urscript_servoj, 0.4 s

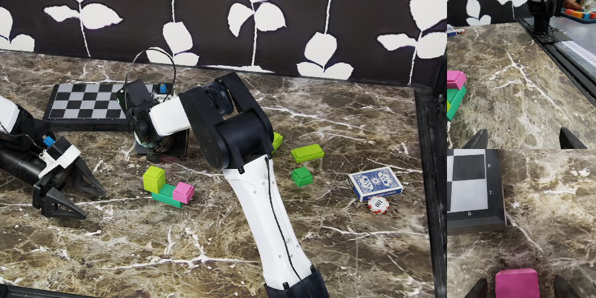R joints 46 127 86 -15 28 32, 431 11 24, 68 1 -73, 5 -100 3, 59. L joints -11 103 44 -45 73 103, 193 102 75, -25 -93 -26, -97 26 2, 62. Camera -565 -276 937, 73 12 -67, 16 -99 0
servoj([0.8033, 2.2174, 1.5048, -0.2585, 0.4876, 0.5640]) # right
rq_move(94) # right
servoj([-0.1984, 1.8030, 0.7698, -0.7799, 1.2815, 1.8053]) # left
rq_move(84) # left

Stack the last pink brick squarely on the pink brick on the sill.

servoj([0.7909, 2.2345, 1.5069, -0.2252, 0.4597, 0.5450]) # right
rq_move(91) # right
servoj([-0.1984, 1.8030, 0.7698, -0.7799, 1.2806, 1.8053]) # left
rq_move(82) # left
